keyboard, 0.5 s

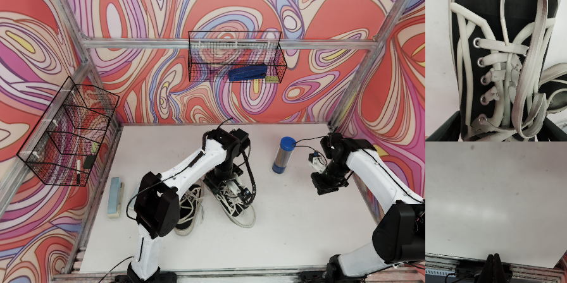R 389 737 399, 0 100 -1, 98 1 18, 0. L 41 724 417, 2 100 1, -75 2 -66, 78. Camera 884, 0 76 65, 100 0 0

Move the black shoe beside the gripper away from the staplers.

L> d58 f22 s2 i1 e9 x41
